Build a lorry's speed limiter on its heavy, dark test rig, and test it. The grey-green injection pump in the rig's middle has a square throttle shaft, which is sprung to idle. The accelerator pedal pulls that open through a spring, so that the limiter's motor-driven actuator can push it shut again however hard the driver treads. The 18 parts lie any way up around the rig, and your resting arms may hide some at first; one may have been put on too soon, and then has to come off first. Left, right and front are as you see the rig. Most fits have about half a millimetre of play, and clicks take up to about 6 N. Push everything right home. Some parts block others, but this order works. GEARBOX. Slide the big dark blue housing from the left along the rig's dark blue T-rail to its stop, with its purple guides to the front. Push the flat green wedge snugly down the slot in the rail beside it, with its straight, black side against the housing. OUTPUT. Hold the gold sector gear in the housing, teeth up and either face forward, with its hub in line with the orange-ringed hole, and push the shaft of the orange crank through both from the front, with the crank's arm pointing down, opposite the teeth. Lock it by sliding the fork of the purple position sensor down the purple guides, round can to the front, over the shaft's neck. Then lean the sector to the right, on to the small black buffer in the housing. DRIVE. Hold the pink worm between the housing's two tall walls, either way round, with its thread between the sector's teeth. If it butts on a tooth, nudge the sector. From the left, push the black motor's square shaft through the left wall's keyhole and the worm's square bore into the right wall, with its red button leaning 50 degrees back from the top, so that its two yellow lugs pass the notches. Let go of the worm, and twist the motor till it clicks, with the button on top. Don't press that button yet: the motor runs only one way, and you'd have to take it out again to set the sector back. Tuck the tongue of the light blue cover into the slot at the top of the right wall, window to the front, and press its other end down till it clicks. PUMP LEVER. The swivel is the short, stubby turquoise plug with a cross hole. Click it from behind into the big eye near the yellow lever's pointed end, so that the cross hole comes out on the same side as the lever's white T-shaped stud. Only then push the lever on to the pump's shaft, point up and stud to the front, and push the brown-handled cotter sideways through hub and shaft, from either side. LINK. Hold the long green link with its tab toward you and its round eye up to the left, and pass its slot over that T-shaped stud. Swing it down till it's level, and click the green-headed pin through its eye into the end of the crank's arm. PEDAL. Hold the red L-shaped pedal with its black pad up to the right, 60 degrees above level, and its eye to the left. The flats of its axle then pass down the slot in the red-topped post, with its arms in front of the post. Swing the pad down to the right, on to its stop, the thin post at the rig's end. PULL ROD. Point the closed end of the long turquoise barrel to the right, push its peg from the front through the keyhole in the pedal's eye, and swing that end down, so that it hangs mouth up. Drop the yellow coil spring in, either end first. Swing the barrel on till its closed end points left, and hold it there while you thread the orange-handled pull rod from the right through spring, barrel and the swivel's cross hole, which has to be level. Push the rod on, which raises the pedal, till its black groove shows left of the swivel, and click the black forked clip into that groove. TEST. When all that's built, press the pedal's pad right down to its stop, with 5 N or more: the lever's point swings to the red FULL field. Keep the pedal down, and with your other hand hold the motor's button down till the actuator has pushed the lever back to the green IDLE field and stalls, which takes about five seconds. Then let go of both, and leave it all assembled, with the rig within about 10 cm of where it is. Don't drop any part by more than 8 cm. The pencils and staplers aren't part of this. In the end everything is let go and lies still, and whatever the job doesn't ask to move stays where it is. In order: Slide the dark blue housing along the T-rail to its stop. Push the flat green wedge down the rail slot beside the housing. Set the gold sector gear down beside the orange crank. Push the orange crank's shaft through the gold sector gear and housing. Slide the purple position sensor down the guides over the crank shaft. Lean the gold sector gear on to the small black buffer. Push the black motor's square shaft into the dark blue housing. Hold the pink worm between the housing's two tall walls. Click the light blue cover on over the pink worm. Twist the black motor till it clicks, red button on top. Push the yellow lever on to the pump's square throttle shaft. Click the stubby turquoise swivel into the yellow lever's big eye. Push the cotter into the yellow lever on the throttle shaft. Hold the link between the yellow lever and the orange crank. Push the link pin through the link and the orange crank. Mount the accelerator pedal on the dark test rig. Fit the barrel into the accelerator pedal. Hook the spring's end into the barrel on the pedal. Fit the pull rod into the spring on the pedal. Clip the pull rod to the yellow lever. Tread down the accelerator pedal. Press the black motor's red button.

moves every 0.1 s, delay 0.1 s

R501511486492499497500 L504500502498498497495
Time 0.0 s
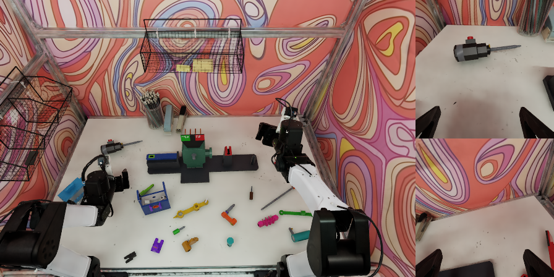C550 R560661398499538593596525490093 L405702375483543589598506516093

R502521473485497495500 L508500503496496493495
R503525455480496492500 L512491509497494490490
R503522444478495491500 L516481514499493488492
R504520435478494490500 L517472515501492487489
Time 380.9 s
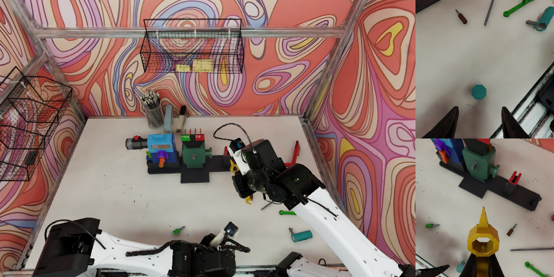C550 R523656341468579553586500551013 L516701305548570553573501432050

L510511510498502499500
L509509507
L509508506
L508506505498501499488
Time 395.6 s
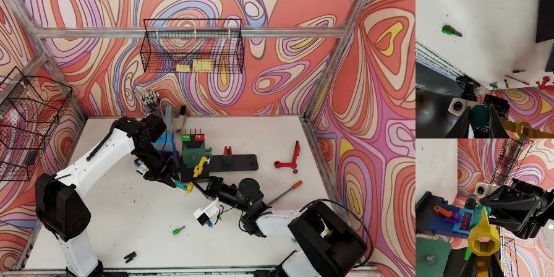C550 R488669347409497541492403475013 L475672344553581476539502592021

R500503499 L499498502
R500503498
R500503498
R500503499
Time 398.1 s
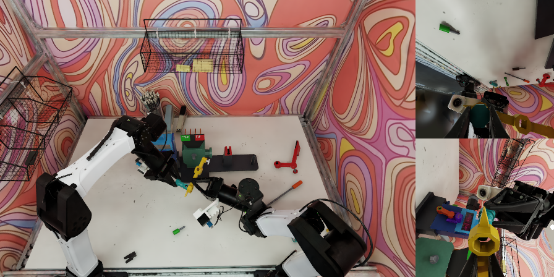C550 R488670347409498541492403476013 L476671345555580476540500592021

L503501500
L502500500
R500498500
R500497500
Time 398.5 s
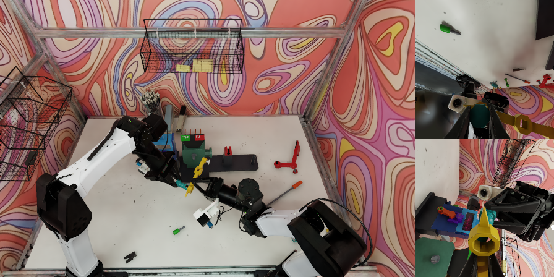C550 R488670347409498541491403477013 L476671344554581476540501592021

R500497500
R500497500
R500497500
R500497499
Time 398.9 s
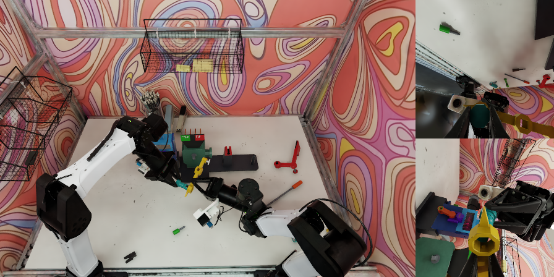C550 R488670347409498541491403477013 L476671344553581477540500592021

R500497500
R500498500
R500498500
R500497500
R500498500
R500498500
R500498499
R500498500
R500498500
R500498500
R500498500
R500498499
R500498500
R500498500 L501500501499500496490
L503499502499501493490
R500498500 L503500502498501491490
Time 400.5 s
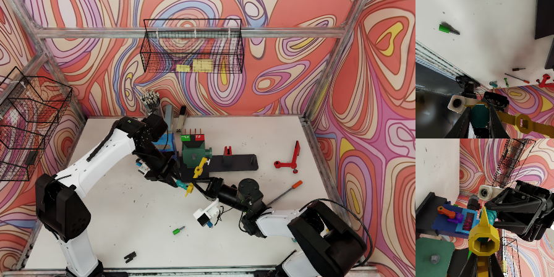C550 R488670347409498541491403477013 L476671344554581477540500592021

R500498500 L504500502498501490490
L502501502498500491490
L502501502498500492490
L504501501499501494490
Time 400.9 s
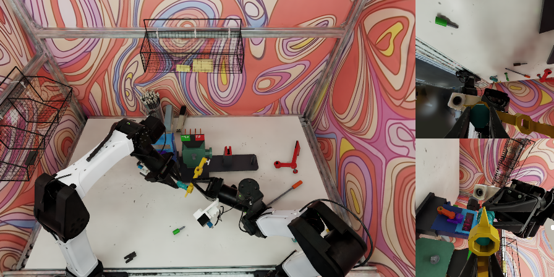C550 R488670346409498541492403477013 L477672344560575474540500592021

L505502500499501496490
L507502499
L508501499
L508501499
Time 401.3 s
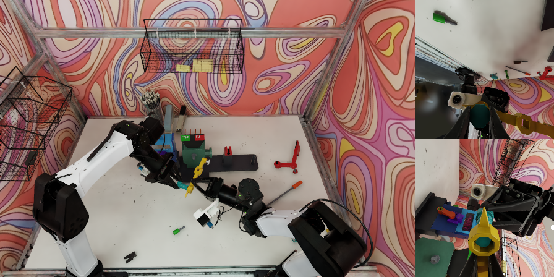C550 R488670346409498541492403477012 L477672343563573473540499592021

L510501498
L510501498
L508501498
L505501499
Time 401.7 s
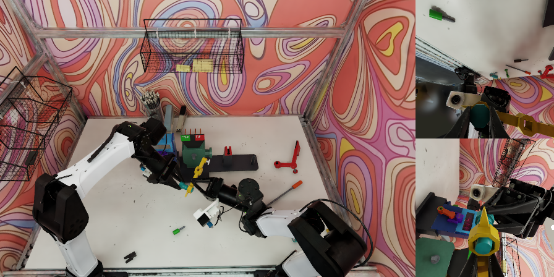C550 R488670346409498541491403477013 L479672343563573473540499592021

L504501500
L503501500
L503501500
L503501500
L503501500
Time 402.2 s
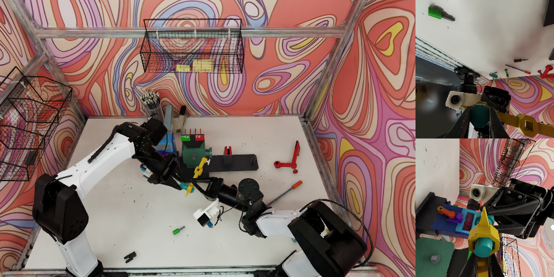C550 R488670347409498541491403477013 L480672343563573474540499592021

L502501500
hold
hold
hold
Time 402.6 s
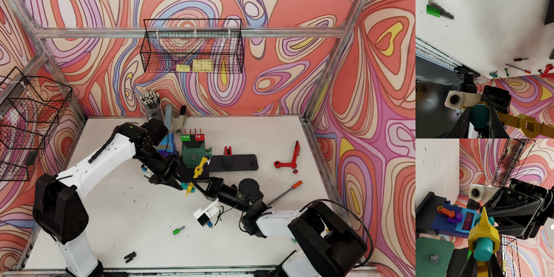C550 R488670347409498541492403477013 L480672342564572473540499592021

R501500501 L501501500
R502500502501501500490 L503501500
R502500502 L504501500
R501500502 L506501499
L507500498500499501490
L508500497
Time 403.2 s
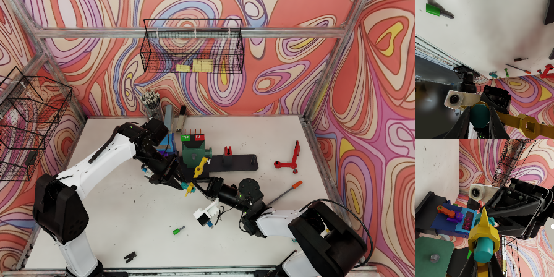C550 R488670347409498541492403477013 L481672342564572474539499592021

L509500497
L506500497
R500500501 L505499496500501499490
R498499500 L506497494499502498490
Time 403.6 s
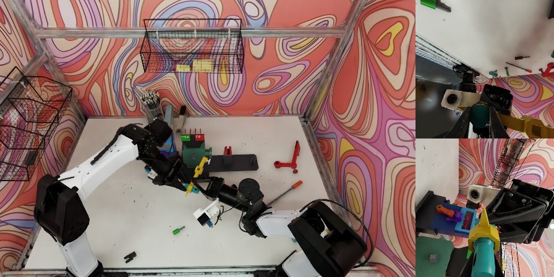C550 R488670347409498542492403476013 L484672341564572473539499592021

R498498501 L509496492499503497490
R498497501501500501490 L511494490498503496490
R497497501 L513493488498504495490
R496496501 L515492486498505494490
R496496501 L514493487498505495490
R496496501 L513495488498504496490
R498497501 L507497493499502498490
R499499500 L501500498500501501490
R500500500500500500490 L500501499500500501490
R501501500 L498501501
L498501500
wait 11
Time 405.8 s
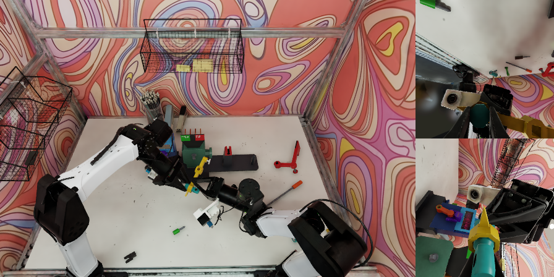C550 R488669347409497542492403476013 L484672341564572473539499592021

hold
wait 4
L500501501500500501514
L500500500500500500510
L499500499499500500507
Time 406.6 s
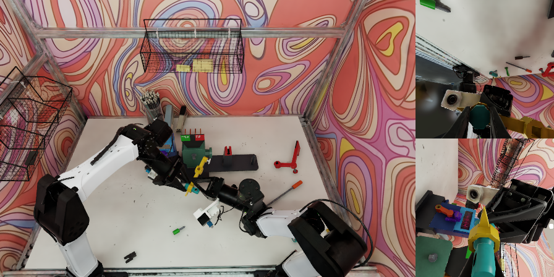C550 R488669347409496542493404475013 L484672341564573474540498592028

R499506500498500498490 L500499497
R499508501497500498490 L495495496498501500500
R499508501497500498490 L490490496497501500500
R499508500497499498490 L486484498497501500500
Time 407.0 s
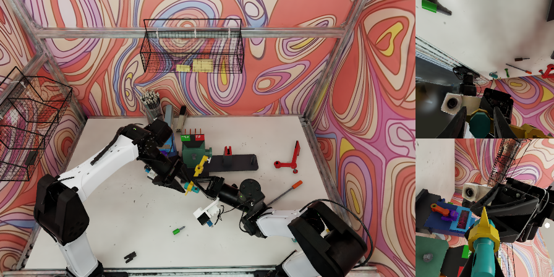C550 R488668347409494541494404473013 L483672341563573473540499592031

R499508501497500498490 L484480502
R499507501497500498490 L487481505498500498500
R500505501 L490484506499500498500
R500503500 L495490502
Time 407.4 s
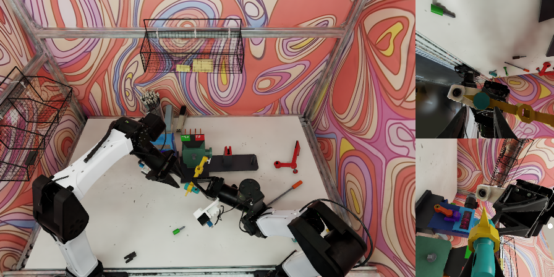C550 R488669347409497542492403475013 L479667343563574475540498592031

L498493499
L500496497497500499500
L500496498497500498500
L501496499
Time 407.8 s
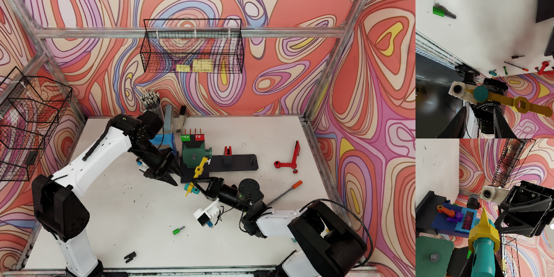C550 R488670347409498542492403476013 L478666344563574475540498592031

L501496499
L501496499
L502496499
L502497498
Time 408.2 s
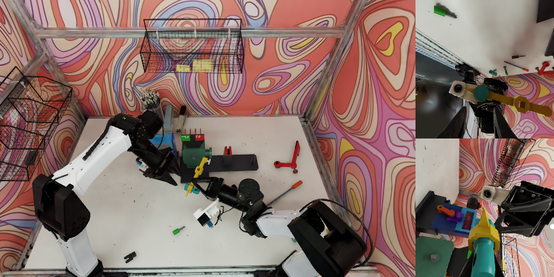C550 R488670347409498542492403476013 L477665344563573474540498592031

L502498499
hold
hold
hold
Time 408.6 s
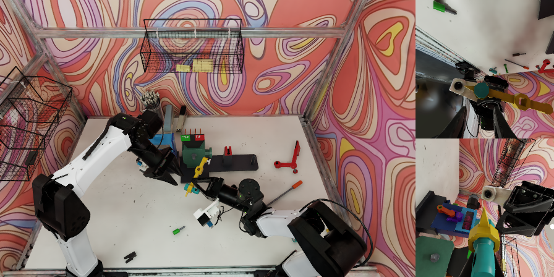C550 R488670347409498542492403476013 L478665344564572473540499592031

hold
R501499518489510507490 L488504508515506502500
R502499535477521515490 L476507515529512503500
R500499549467530524490 L460509519543518506500
R499495556463535531490 L449506519552522509500
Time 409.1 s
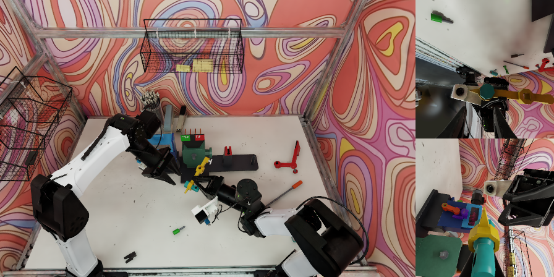C550 R488672351414500550495401490013 L474667345562575477545489589031

R502493555463537537490 L443502517555524513500
R505495551465538541490 L442502517556525516500
R508501543468537544490 L441505516553525521500
R509505537471537546490 L440506517552525525500
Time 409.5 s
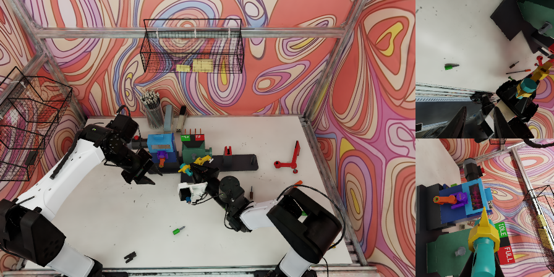C550 R485674365435501576526406524013 L457668346553585503564458564031

R510505529477535546490 L439505516549525529500
R509503523482533546490 L438504516547524532500
R509502515487530543490 L438502514544522536500
R509502511490527540490 L438502512541521539500
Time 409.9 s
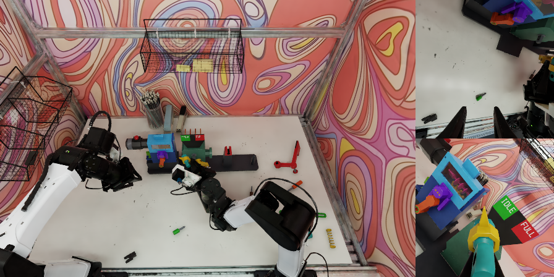C550 R484678372462503592567431530013 L439671346536589529585456528031

R509502506493525537490 L439501509537519540500
R509503503495524535490 L440500507533516540500
R506505502497521531490 L452501504526512533500
R503506501498518528490 L464502501520509526500
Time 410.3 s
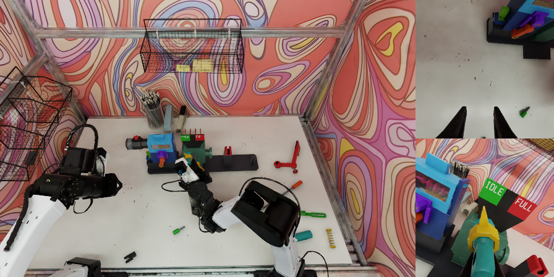C550 R485681374483502599590459516013 L423675343515585550598482501031

R501504506499512520490 L478498505514505518500
R500502511500508514490 L486495509511502512500
R498500515501504508490 L491492512509500508500
R497500518501502504490 L493493511508499505500
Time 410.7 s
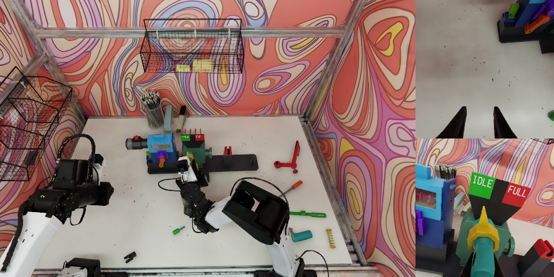C550 R484682375493502600597477507013 L417677341507583556600496493031

R499501517 L494494510508499504500
R501499517 L494494510508499504500
R499500511 L495494509507499503500
R497501507 L496493507505499502500
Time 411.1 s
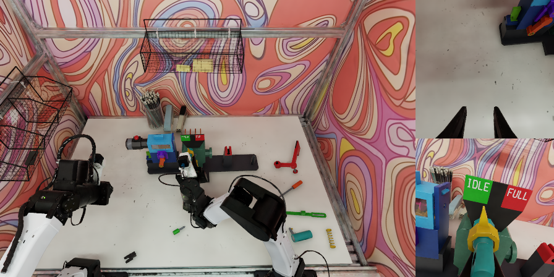C550 R485682379495501600598479505013 L416677342505581558600499493031

R497503504 L498495504503499501500
R497504504 L499498502
R497504504
R498503504
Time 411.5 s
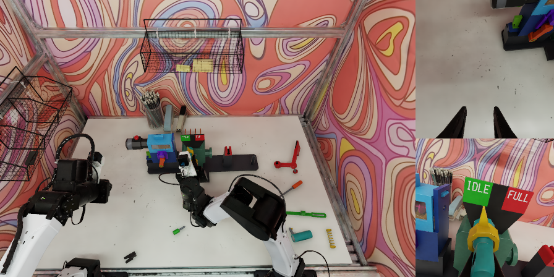C550 R484682380495501600598479505013 L415675344503579562600502494031

R500501503
R500500501
hold
hold
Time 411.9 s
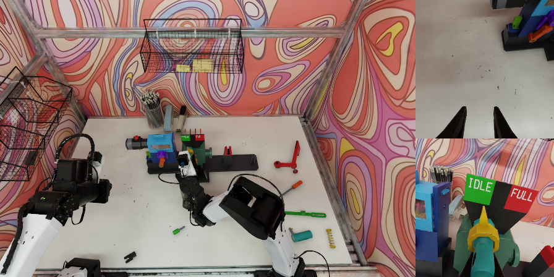C550 R484682380495501600598479505013 L415675344503579562600502494031

hold
R500499501
R499499501501500501490
R499500503
R500501504
R501499504
R501497504
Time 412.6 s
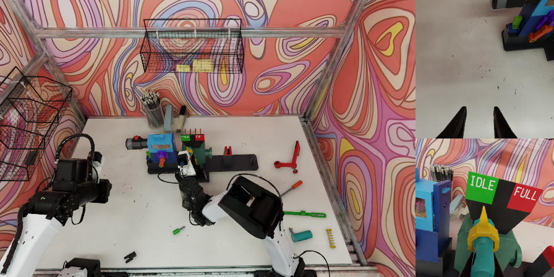C550 R484683381495501600598478505013 L415675344503579562600502494031

R500496505
R500497506
R500500500500500500490
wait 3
R499500499
R499500498
R499500498
R499500498
hold
hold
R500498499
R501497499501500501490
R501496499
R501495499
R501496499
R501496499
R501496500
R501496500
R501496501
R500496501
R500496502
R500496502
R500496502
R500496502
R500496502
R500496502
R500496502
R500496502
R500496502
R500496502
R500496502
R499496499500500502490
R499496497499500503490
R500495498
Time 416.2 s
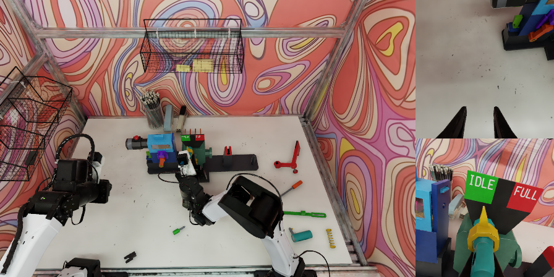C550 R484683381495501600598478505013 L415675344503579561600502494031

R500493499
R500492500
R500492500
R500490500
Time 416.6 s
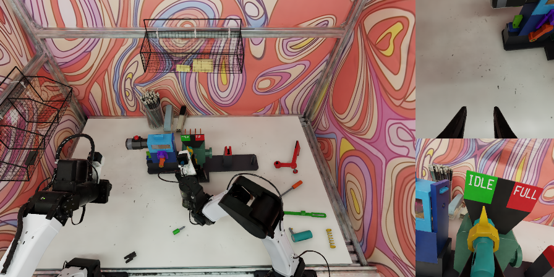C550 R484683382495502600598479505013 L415675344503579561600502494031

R500489500501500502490
R500490500
R500490501502500503490
R500491501502500503490
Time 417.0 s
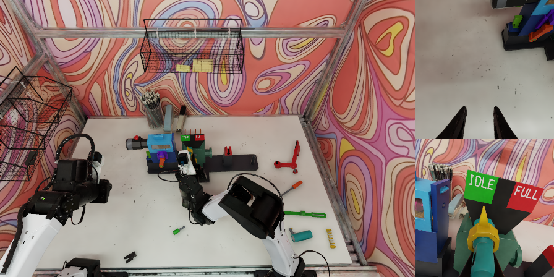C550 R484683382495502600598479505013 L415675344503579561600502494031

R500493502502500503490
R500495503502500503490
R500497503
R500496503
R500496503
R500496503
R500496503
R500496503
R500496503
R500496503
R500496503
R499497500501500503490
R499497496501500503490
R499497494501500503490
R499497492501500503490
R499497492501500503490
R499498492
R501500494
R502501496
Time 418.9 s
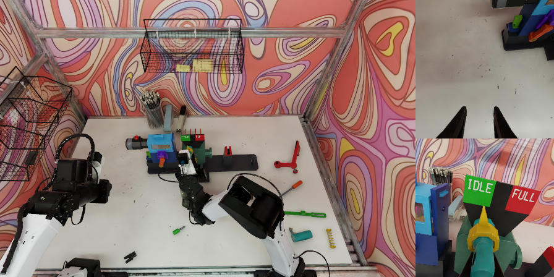C550 R484682382495501600598481505013 L415675344503579561600502494031

R502501497
R501502497
R500502496
R500502496
R500502496
R501502496
R501502496
R501502497
R501502497
